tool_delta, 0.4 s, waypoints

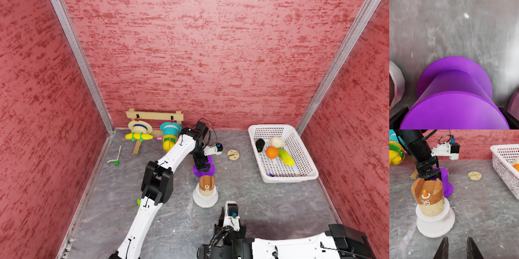R 126 718 278, 2 31 95, 100 -1 -2, 16. L 61 826 565, 33 94 8, 22 1 -98, 88. Camera 888, 1 72 69, 100 -2 0

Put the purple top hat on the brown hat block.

R500500500499500500499 L500500500500500500497
